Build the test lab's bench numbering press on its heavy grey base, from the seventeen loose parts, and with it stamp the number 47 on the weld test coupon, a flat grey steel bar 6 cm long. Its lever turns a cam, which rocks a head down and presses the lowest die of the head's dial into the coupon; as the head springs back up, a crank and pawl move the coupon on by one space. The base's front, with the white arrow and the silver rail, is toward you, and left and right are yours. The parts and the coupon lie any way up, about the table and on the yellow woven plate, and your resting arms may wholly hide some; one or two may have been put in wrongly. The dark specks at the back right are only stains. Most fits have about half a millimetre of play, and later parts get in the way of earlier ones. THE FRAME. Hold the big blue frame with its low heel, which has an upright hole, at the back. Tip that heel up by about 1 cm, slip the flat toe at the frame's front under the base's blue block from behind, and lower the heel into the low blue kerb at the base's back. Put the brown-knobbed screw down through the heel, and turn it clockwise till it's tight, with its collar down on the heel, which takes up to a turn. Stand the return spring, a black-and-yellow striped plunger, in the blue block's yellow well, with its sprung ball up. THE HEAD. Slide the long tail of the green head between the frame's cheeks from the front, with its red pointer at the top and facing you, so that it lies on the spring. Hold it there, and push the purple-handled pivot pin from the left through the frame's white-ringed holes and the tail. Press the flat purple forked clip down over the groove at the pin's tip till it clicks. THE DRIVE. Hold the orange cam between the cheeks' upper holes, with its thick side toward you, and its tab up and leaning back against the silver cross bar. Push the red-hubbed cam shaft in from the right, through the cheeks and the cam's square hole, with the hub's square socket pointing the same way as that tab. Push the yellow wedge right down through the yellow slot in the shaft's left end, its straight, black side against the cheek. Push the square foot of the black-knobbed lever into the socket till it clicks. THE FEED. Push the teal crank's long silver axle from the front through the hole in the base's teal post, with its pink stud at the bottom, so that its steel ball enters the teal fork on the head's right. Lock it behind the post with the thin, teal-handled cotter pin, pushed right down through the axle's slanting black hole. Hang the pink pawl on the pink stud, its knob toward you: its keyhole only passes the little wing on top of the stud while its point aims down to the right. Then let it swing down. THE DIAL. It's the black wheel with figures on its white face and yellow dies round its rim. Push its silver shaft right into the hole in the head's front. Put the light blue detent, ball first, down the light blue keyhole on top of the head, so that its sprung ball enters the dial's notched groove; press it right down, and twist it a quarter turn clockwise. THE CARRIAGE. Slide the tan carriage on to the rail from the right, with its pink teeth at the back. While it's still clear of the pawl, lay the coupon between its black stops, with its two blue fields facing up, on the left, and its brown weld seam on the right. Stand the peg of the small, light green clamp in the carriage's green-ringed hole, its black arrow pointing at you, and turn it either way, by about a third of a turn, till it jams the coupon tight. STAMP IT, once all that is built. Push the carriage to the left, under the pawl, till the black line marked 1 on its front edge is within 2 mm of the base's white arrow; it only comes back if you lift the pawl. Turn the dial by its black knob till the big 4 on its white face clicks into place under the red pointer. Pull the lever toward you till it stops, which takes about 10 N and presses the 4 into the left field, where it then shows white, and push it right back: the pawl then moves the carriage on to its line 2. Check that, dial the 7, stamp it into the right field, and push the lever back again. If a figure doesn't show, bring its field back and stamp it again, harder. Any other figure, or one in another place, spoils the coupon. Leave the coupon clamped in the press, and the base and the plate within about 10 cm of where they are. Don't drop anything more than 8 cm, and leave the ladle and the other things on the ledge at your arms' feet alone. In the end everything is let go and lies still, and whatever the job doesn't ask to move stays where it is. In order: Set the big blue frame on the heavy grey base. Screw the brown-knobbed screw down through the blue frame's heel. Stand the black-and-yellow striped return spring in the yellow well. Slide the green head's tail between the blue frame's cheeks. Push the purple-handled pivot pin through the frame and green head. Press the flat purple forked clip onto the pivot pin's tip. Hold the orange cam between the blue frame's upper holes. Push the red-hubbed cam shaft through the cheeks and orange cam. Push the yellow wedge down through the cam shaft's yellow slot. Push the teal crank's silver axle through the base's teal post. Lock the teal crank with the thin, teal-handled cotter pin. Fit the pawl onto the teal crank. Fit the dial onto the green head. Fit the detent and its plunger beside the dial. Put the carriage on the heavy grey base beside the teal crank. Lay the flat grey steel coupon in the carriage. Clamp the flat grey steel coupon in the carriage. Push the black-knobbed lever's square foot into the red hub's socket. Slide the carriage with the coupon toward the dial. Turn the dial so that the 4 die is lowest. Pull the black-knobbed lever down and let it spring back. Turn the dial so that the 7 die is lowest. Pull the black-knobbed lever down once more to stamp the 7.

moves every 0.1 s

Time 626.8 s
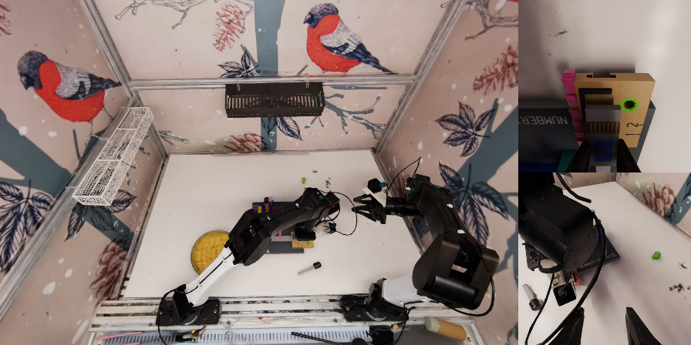C550 R580671354421550536542500591035 L534711341489599500500500400024

L499504499
L502501501500499497490
L503500501500499497490
L503500501
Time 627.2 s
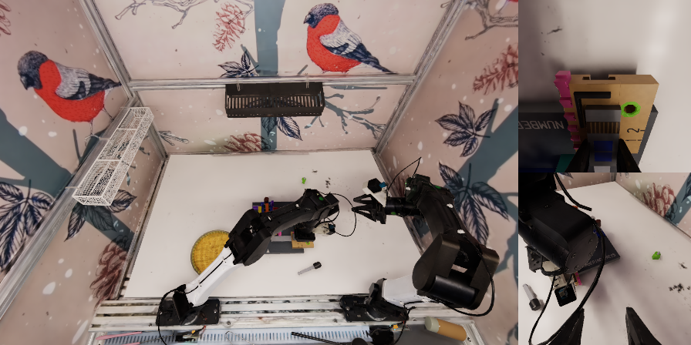C550 R580671354421550536542500591035 L534713341489599500500500400024

L503500501
L503500501
L503500501
L503500501
L503500501
L503500501
L502500501
hold
L499499499
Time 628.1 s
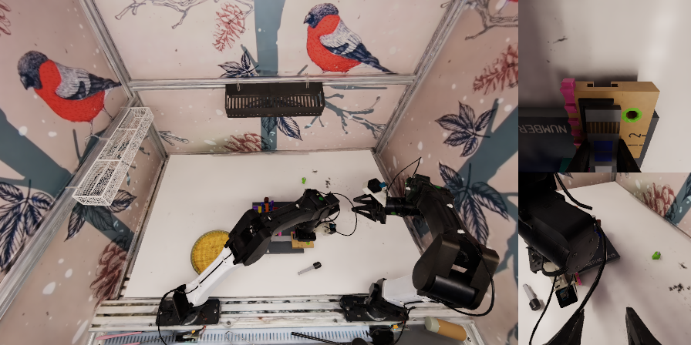C550 R580671354421550536542500591035 L536713342491600500501500400024

L498499498
L498499498
L498499498
L498499498
L498499498
L498499498
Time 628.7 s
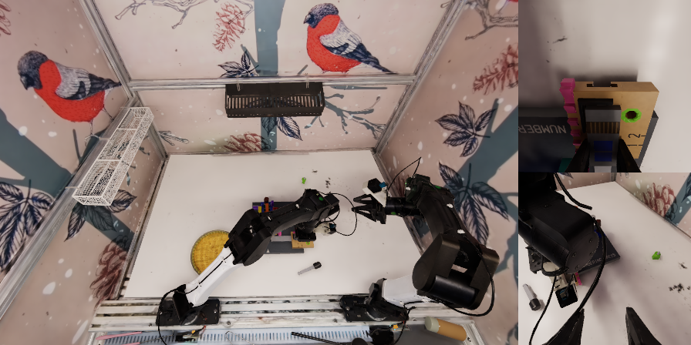C550 R580671354421550536542500591035 L536713342492600500501500400024

L498499499
L498499499
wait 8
L500499501
L502499502
L503499503
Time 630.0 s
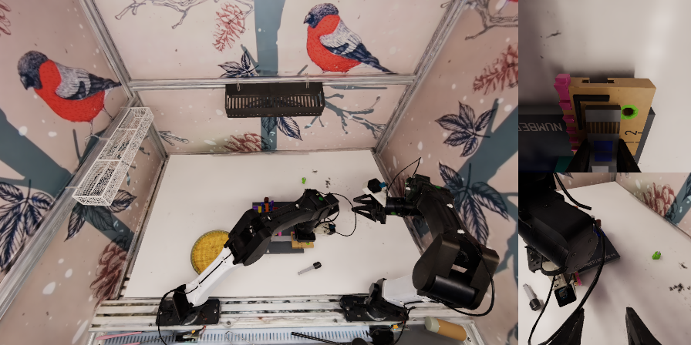C550 R580671354421550536542501591035 L535713341491600499501499400024

L506500504
L508504506502500495490
L508508506502500493490
L508509506502500491490
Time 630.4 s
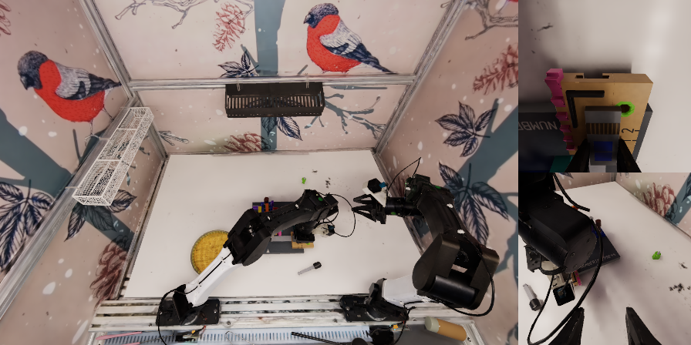C550 R580671354421550536542501591035 L534713340491600498501498400024

L510503508503500488490
L510504508502501489490
L511504508502500491490
L511505509502500493490
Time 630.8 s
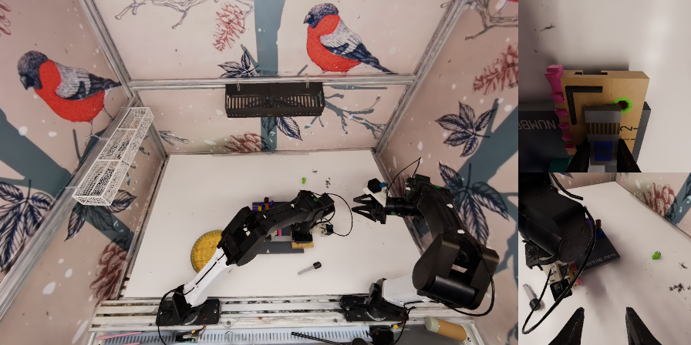C550 R580671354421550536542501591035 L533713340496600498501498400024

L511505509502500494490
L510505508502500495490
L510505508502500495490
L510505508502500495490
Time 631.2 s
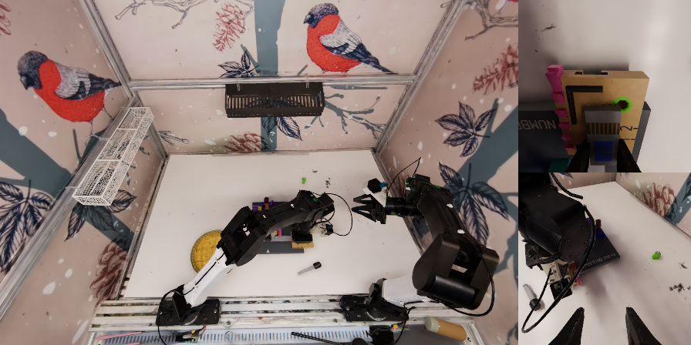C550 R580671354421550536542501591035 L533713340497600498501498400024

L510505508502500496490
L510505507502501496490
L510505507502501496490
L510505508502501496490
L506502504502501500490
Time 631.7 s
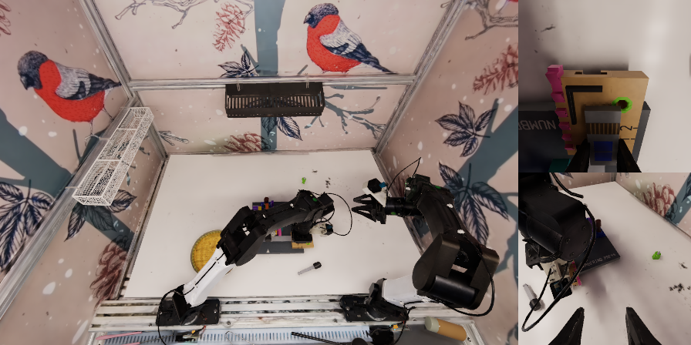C550 R580671354421550536542501591035 L534713340497600497501497400024

L502499501502502503490
L504499503502501504490
L507500507502501504490
L505503507502501504490
L503507506502501505490
